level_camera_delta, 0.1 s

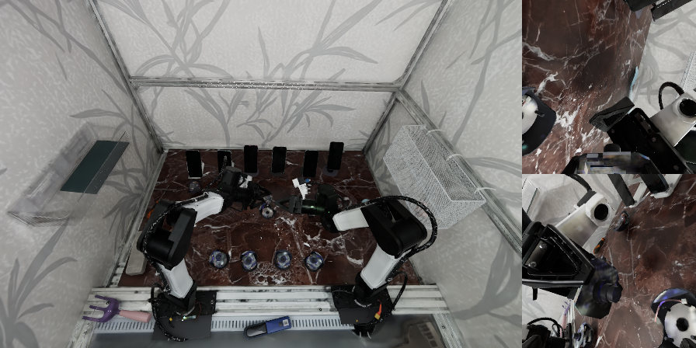R 97 736 447, -95 19 25, 29 85 45, 94. L 38 727 472, 85 46 25, 41 -88 23, 43. Camera 854, 2 78 63, 100 -3 0

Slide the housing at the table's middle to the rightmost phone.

R503518491521506482499 L496522498479492525495
